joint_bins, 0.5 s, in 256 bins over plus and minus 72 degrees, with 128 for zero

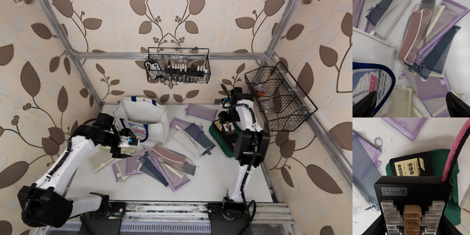R joints -6 118 113 -73 -3 -19, 444 -345 164, 22 3 -98, 23 -97 2, 64. L joints -10 73 68 -66 30 85, 251 176 212, 20 -54 -82, -95 9 -30, 93. Camera -122 -57 896, 63 1 -78, 1 -100 -1

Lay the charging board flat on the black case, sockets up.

124 133 123 132 130 114 122 147 138 134 105 139 141 255
